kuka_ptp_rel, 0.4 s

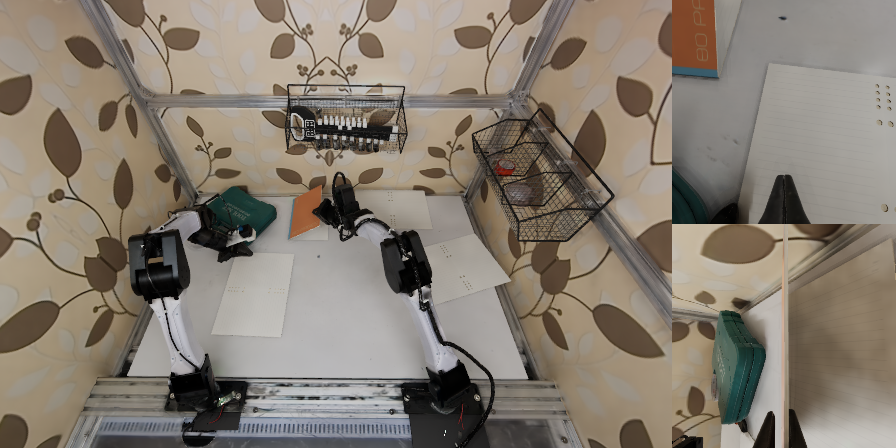R joints 25 146 118 -4 -23 54, 580 46 78, 53 69 -50, 0 -59 -81, 8. L joints 10 123 91 -62 44 96, 409 263 62, 8 -68 -73, -99 -11 -1, 0. Camera -142 -38 884, 64 1 -77, 1 -100 -1

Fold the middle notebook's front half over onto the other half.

R: PTP_REL {A1 -1.13, A2 -0.10, A3 -3.34, A4 2.82, A5 -1.19, A6 -0.79}
R: GRIP(36.2)
L: PTP_REL {A1 -0.01, A2 -0.02, A3 0.05, A4 -0.04, A5 0.00, A6 -0.01}
